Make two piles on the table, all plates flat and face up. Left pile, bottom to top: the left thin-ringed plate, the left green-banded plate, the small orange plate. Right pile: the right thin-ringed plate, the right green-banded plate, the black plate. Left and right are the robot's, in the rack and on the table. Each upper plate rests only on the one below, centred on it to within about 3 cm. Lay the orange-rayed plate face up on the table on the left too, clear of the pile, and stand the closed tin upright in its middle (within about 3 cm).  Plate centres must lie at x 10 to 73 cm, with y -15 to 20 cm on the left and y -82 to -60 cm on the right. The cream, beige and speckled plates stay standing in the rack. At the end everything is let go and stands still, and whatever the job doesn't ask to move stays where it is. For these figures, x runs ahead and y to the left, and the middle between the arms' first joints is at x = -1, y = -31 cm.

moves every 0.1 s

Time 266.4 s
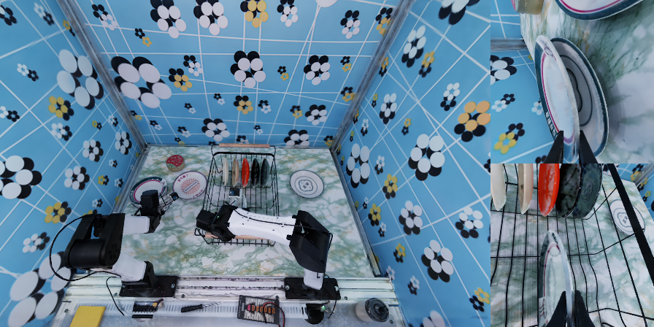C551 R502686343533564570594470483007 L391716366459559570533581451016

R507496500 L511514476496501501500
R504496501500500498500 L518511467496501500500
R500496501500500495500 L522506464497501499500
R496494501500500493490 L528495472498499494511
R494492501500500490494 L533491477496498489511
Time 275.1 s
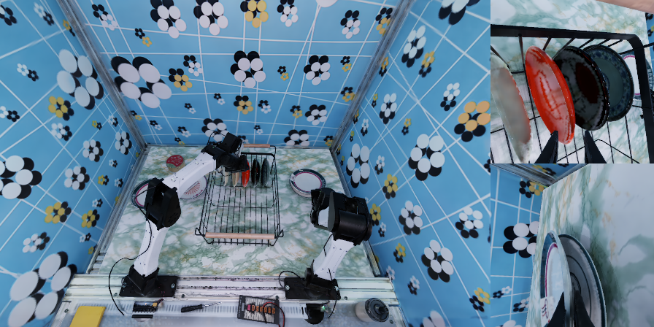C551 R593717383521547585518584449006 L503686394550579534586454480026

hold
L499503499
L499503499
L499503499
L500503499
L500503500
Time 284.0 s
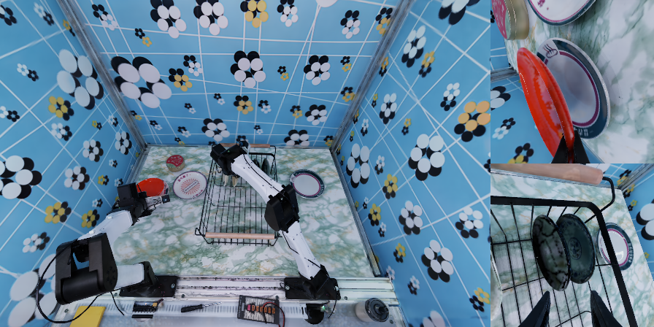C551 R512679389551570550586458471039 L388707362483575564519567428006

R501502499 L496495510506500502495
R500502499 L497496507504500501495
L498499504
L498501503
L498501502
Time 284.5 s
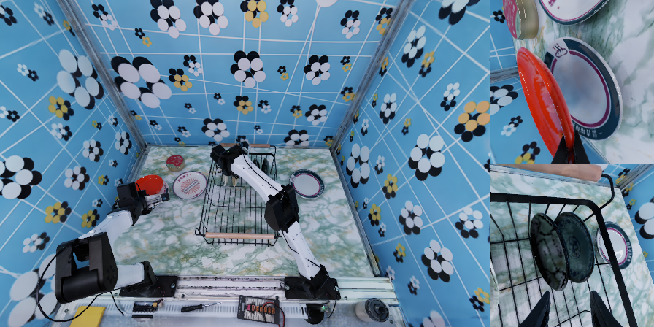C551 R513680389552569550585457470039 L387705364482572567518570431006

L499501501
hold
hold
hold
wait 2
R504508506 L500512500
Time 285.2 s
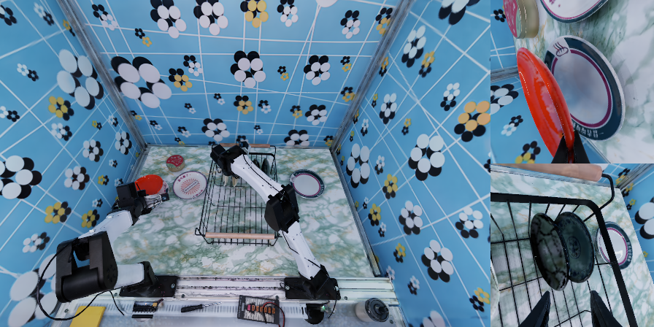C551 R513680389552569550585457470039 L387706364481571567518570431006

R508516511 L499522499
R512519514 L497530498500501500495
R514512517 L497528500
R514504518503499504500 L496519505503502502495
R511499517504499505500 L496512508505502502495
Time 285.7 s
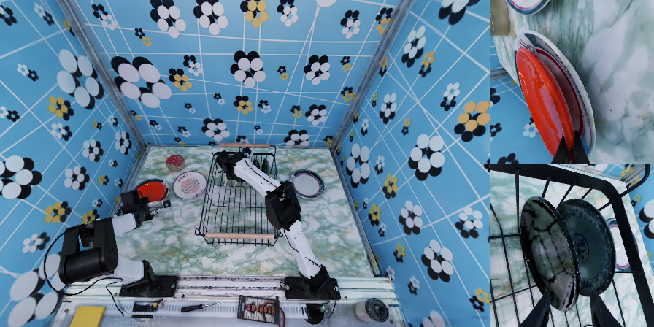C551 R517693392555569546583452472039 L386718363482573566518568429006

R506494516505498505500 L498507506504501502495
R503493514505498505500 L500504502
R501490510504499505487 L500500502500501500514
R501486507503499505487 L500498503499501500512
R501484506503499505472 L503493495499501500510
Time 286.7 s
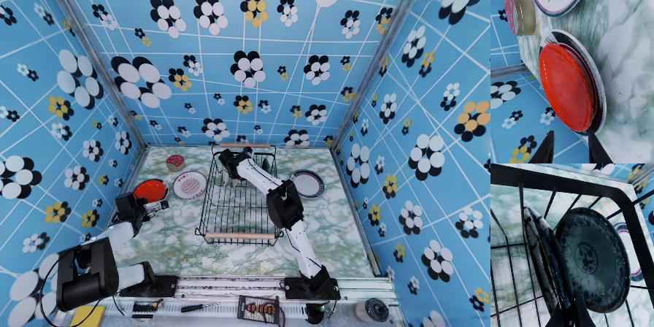C551 R517695396551570549586457473008 L387709359480566572516575435045

R499487501502500493493 L512494498491497483540
R497487501502501491493 L511489512491496477537
R498489496502501491494 L510486526492494473529
R499494489500501492494 L511493531491493469511
R500490482502501494494 L513502533489493467500
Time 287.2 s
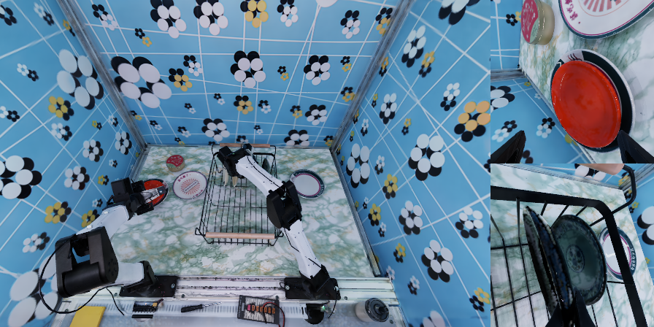C551 R518689394555568549584452473008 L388703370494573568535566433093

R500484477502501495494 L514504536489493466500
R502473472503501498494 L514505541489492465500
R504459470506502501494 L514505544489492464500
R508449473510504507494 L514509545489492464500
R511446476512506512494 L514511545489492465500
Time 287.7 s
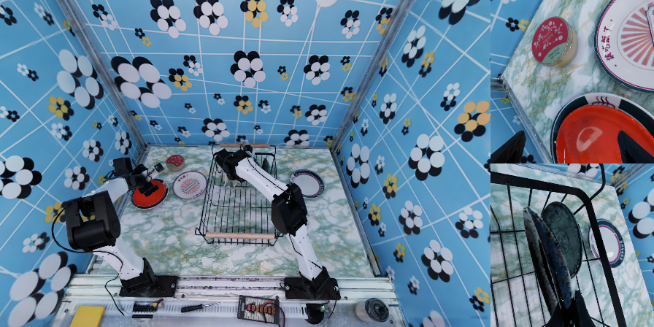C551 R519679385554568549584454471008 L390704392516576563561543433093

R514450481513508517494 L514515543489492466500
R514457485513509520494 L514516542489493466500
R515464489512509522494 L514516538489494468500
R515468494513510524494 L514516535489494470500
R518470498514512527494 L513513525490495474500
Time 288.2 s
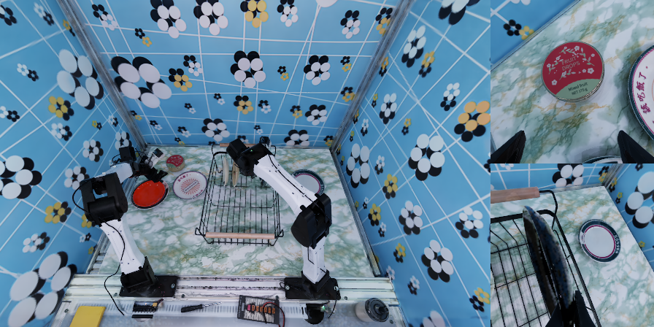C551 R528662378544571555587479456008 L392710412535571561576516437093

R519470500515512530494 L513510517491496478500
R525472503517514532494 L512506505492498484500
R530474506518516534494 L510503498493499488500
R534482510518518536494 L509501494494500492500
R536490515519518536494 L508502494494500494500
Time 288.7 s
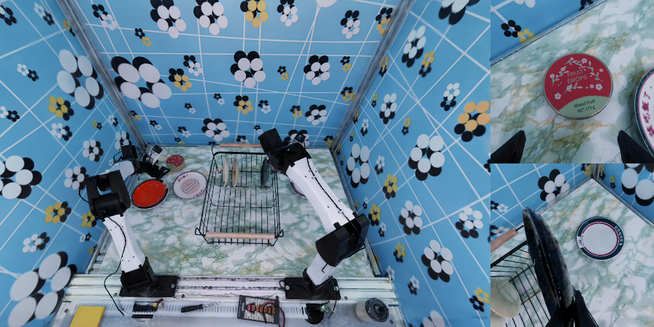C551 R546653375533574558575517436008 L393712417542568560579505439093

R536503518518518536494 L507502494494500495500
R535510521519518536494 L506503494494501495500
R534519524519518535494 L506503494495501496500
R532524526520517534494 L505504495496501497500
R529532526520515532494 L504505495497500498500
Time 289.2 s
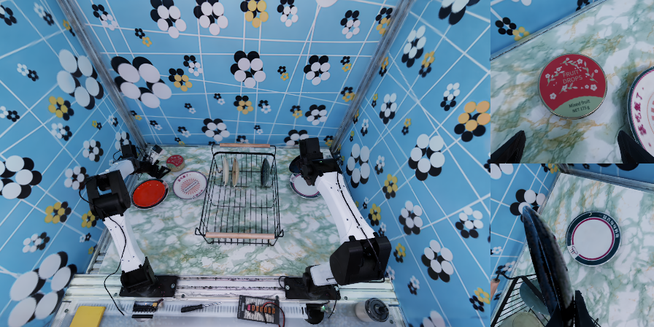C551 R569666374525578558540546421008 L394711415545568558579500439093

R527536527521514531494 L502504497
R522541527521512528494 L501502499
R520543528521511526494 L501502499
R513541528521508522494 L501502499
R510538530521507518494
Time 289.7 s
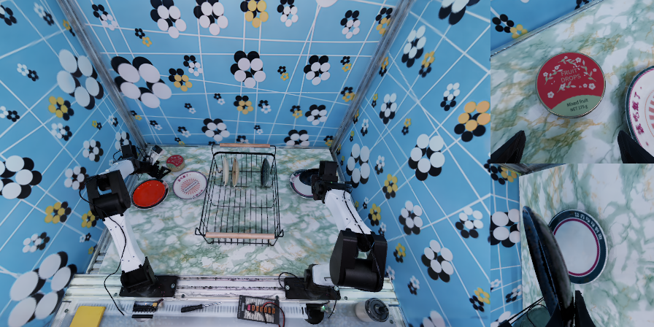C551 R583693372517579559506559419008 L395712415545569557579499439093

R503533531519503513494
R499530530516500509494
R496519529515498505494
R496512528515498503494
R496501526514498502494
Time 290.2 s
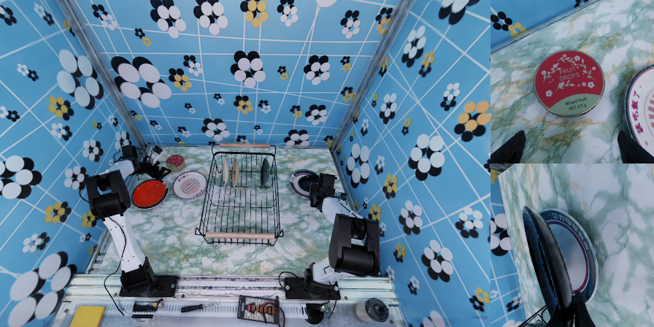C551 R584709374513577563497563423008 L395712415545569557579498439093

R496495523512498501494
R496490521510497501494 L499499502
R495491518509497501494 L499499502
R495493516508497501494 L499499501
R495493516507497501494
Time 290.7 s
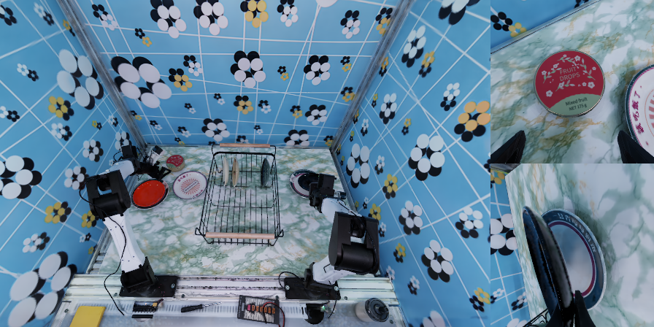C551 R584709376513574566497567426008 L395712415545569557579499439093

R496494514507498501494
R497495511505498501494
R499494508505499500494
R499495505503500500494
R500497503
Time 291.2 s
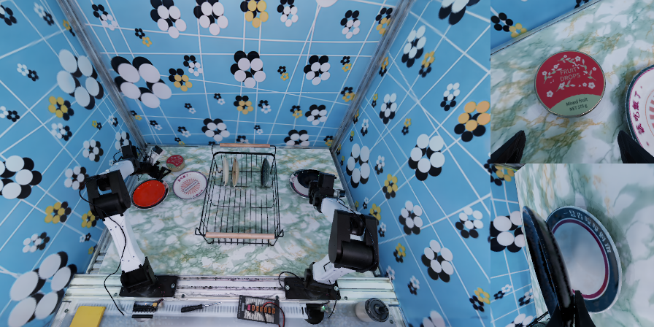C551 R583707380511570570498571429008 L395712415545569557579499439093

hold
hold
hold
R497510500502501501494 L502510504
R493519501504503503494 L504522508
R492527501505504504494 L507531513
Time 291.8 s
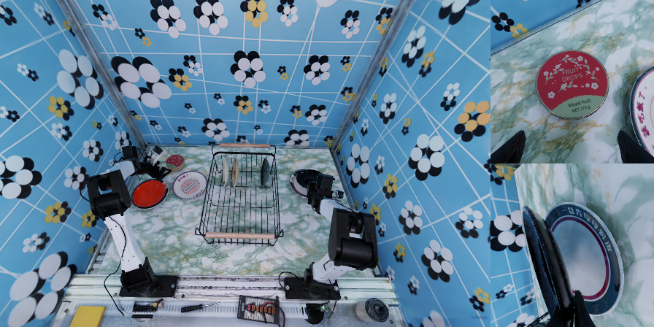C551 R582711380510569571496572431008 L395715416545568558579499439093

R492528501506505505494 L509536516
R496520504508505504494 L512527519
R498513506509506503494 L511514523
R500504506508505502494 L508502526502499502500
R501502503505504500494 L508502523
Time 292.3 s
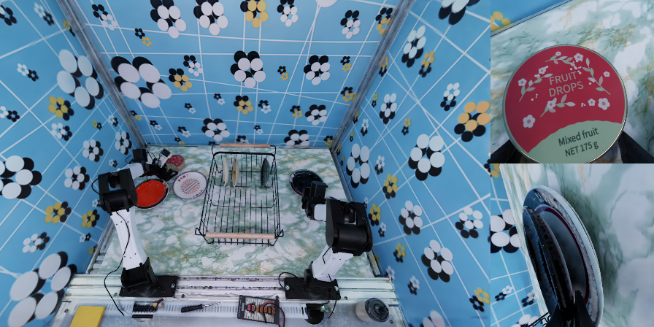C551 R578719381509565575489576435008 L400724422547568557578498438093

R503498501502503500514 L507501521
R504495502501502499512 L507501517
R502492491500502499510 L504501511498498501500
R501488480 L502501506498498501500
R499483470 L500501503498498501460
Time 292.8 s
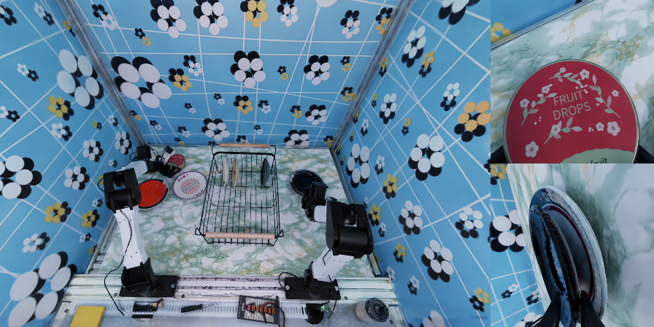C551 R578716379510563577488578438019 L403724426546567557579499438093

R498482463 L500502503498498501460
R498473466497501499540 L500501503498499501460
R498466469495501499540 L500501503498499501460
R499459474493501499540 L499494503499499501460
R499457478491501500536 L499487501
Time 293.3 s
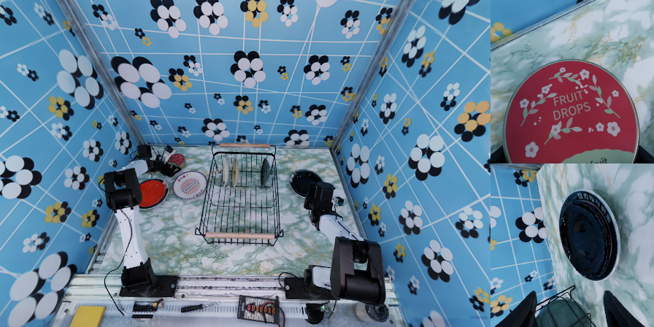C551 R577697372510557582489582444075 L403724427546568557579498439093

R500467482490501500527 L501476498499498501490
R500480482488501500510 L503466495
R500501481487501500500 L512457484499494501490
R501511483488501500500 L520448474499490502490
R501512486491501499500 L529442464501486502490
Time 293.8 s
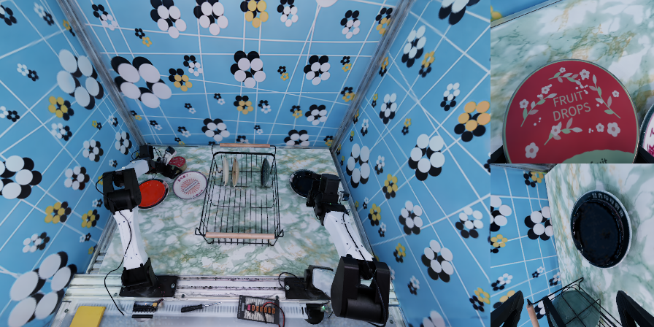C551 R577687370510561579488580441092 L407722419541575552583493445093

R501508489493501499500 L532436466505484503490
R502505491495501499500 L532438468510482503490
R502503492496501499500 L529442471513480503490
R502501494497501499500 L525451472515478502490
R502499496 L522457472516477502490
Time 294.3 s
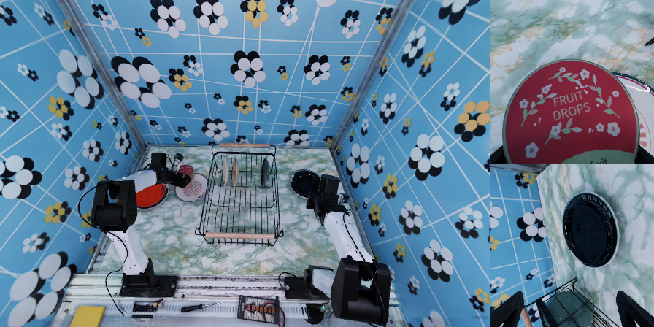C551 R577689368510564576488577437092 L423713397527580553592494462093

R501499498 L519464477518478501490
L516468481519479500490
L509476493519483500490
L503482503519486499490
L498487514518490499490
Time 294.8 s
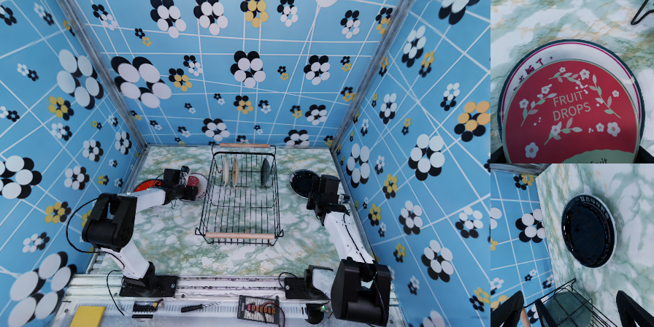C551 R577689367511565575488576436092 L432717382515579559597498477093

L495489520518493499490
L495484523517495499490
L497482522515497499490
L497480518513498499490
L498478517513499499490
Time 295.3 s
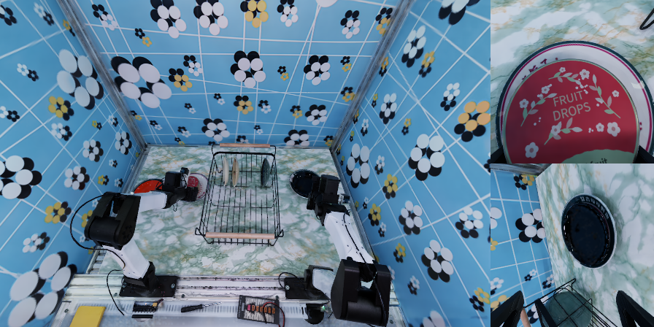C551 R577689367511565575488576436092 L432718384513576563598499481093

L498479515512499499490
L498481514511499499490
L497482513510499500490
L498482512509499500490
L498484510508499500490
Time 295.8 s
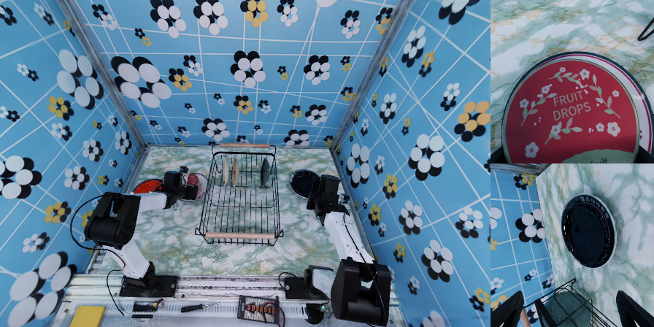C551 R577689367511565575488576436092 L431716386513572568598499482093

L499487507506500500490
L500490504504500500490
L500492502
L500495501
hold
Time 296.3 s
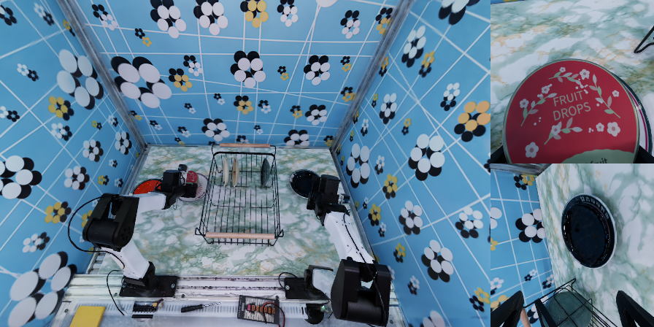C551 R577689367511565575488576436092 L431713388513569571598500482093

hold
L500502499
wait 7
L504510495
L507519491
L509525489
L510526491
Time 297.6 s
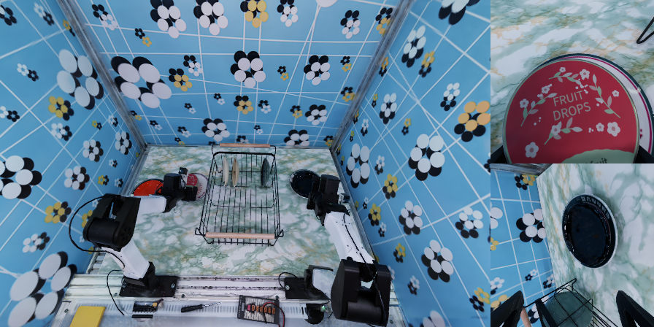C551 R577689368511564576488576437093 L431717385512570571598501482093

L509519496
L506512500
L503505502501498498514
L502504503
L502506501
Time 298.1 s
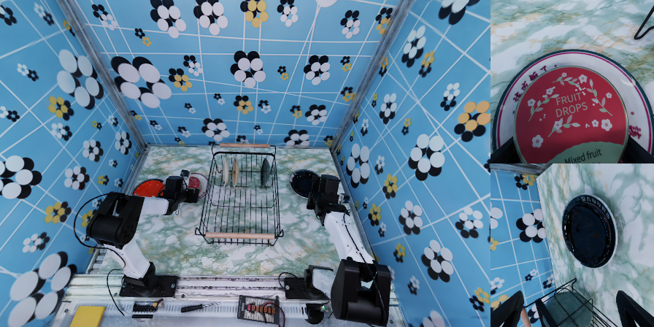C551 R577689368511564576488576437093 L433719385513568572598501482093

L502509499
L501502490
L499494481
L497484473
L496477469
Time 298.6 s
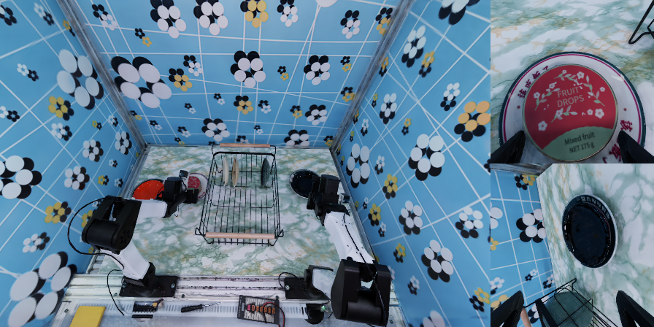C551 R577689368511564576488576437093 L433714382513565575599500483093

L495468469495500501500
L495466467492501502500
L495463469490501502500
L496459474489501502500
L498466481489500502500
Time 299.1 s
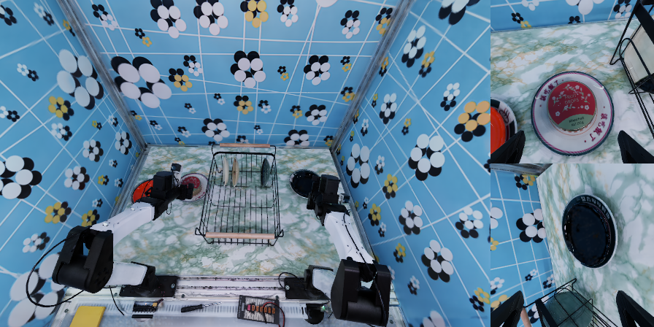C551 R577689368511564576488576437093 L432692377514561578599500483093

L498478482489500502500
L498499480488501503500
L497510481488500503500
L497510484490500502500
L498506488492500502500
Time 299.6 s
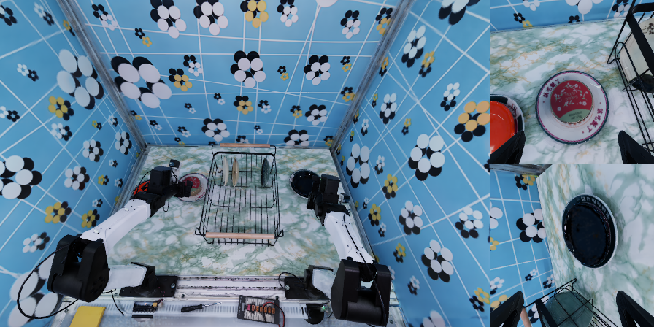C551 R577689368511564576488576437093 L432688375513566574599500483093

L498503490494500501500
L499502492495501501500
L499501493496501501500
L499501494497501501500
L500501495
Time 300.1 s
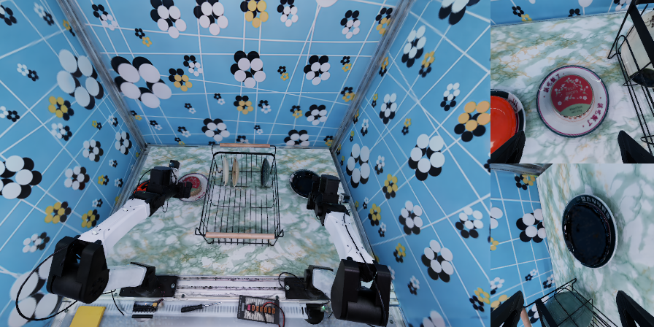C551 R577689368511564576488576437093 L431689373512569572599500483093

L500502497
hold
hold
hold
hold
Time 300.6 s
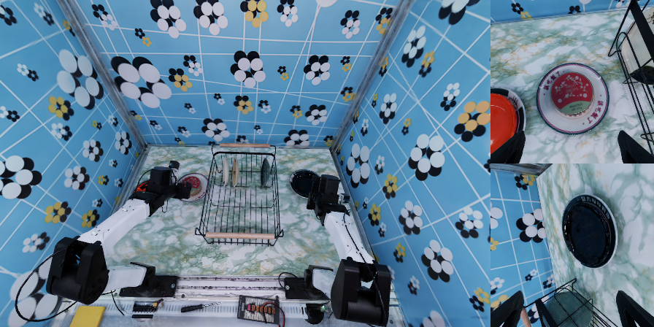C551 R577689368511564576488576437093 L431689372512569571599500483093

hold
hold
hold
hold
hold
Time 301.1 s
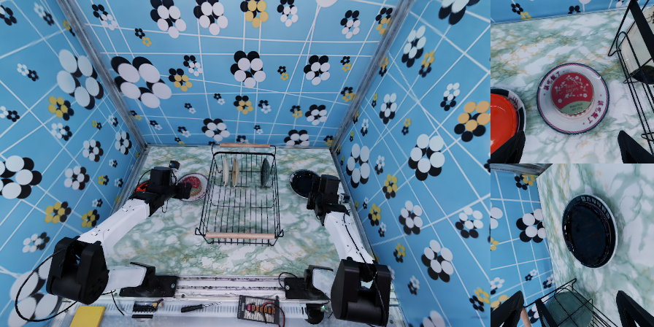C551 R577689368511564576488576437093 L431689372512569571598500483093

hold
hold
hold
hold
hold
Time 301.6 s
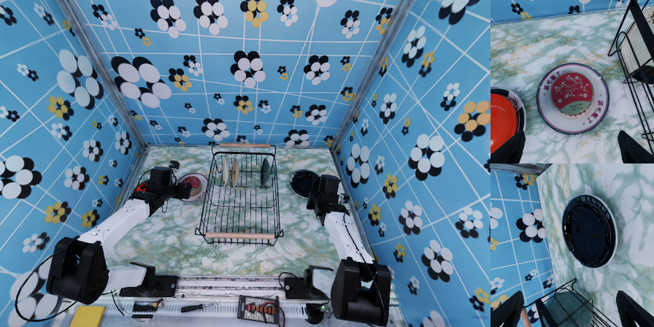C551 R577689368511564576488576437093 L431689372512569571598501483093

done
